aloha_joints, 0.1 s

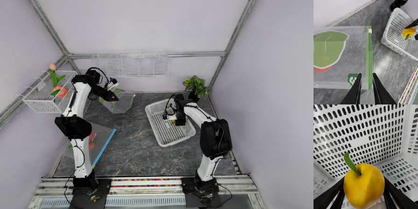R joints 13 107 82 -53 1 -80, 383 -218 77, 19 4 -98, 98 4 20, 73. L joints 0 133 146 -88 31 37, 482 220 213, 22 -54 -81, -68 -68 26, 21. Camera -52 -61 791, 64 -1 -77, -2 -100 0
[-0.001, 2.322, 2.553, -1.535, 0.549, 0.645, 0.23, 0.227, 1.870, 1.425, -0.924, 0.011, -1.399, 0.81]

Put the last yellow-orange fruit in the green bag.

[-0.001, 2.322, 2.553, -1.535, 0.549, 0.645, 0.18, 0.238, 1.764, 1.626, -1.156, -0.038, -1.367, 0.75]
